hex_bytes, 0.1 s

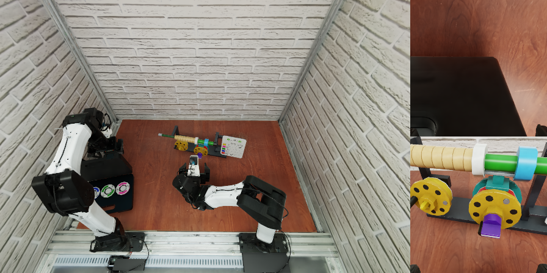R -47 740 417, 2 29 96, 100 0 -2, 92. L -429 669 436, -3 99 11, 97 0 23, 93. Camera 881, 0 78 63, 100 0 0

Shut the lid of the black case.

7FC8AE7A98337CC7D7003800800800800800800000
